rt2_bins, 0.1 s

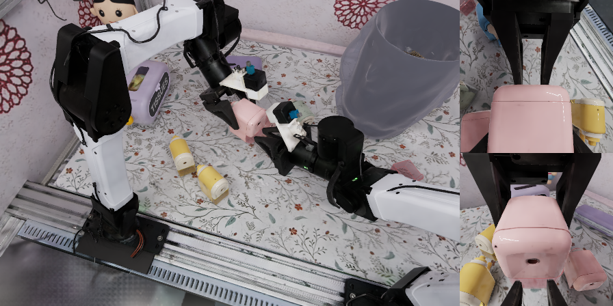R 242 38 162, 41 86 -31, 90 -43 2, 25. L 267 93 187, -30 -59 -75, -90 43 2, 55. Camera -134 -5 695, 50 16 -85, 28 -96 -2

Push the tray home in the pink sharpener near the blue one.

0 128 128 128 128 128 128 185 128 128 128 128 128 128 171
